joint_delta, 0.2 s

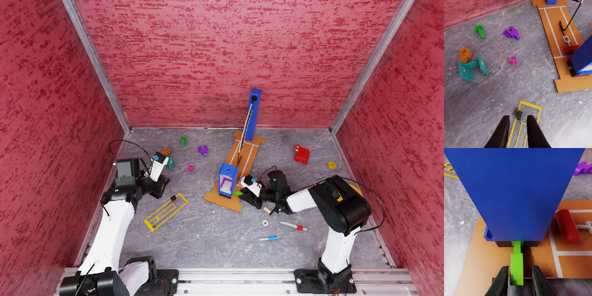R joints 26 109 39 33 -37 -23, 325 -38 31, 31 81 -50, 93 -36 -1, 24. L joints 8 62 47 -32 26 26, 307 270 183, 65 -36 -66, -48 -88 0, 18. Camera -127 61 893, 64 -1 -77, 0 -100 1

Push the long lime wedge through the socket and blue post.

R478451468472479478500 L500500500500500500501
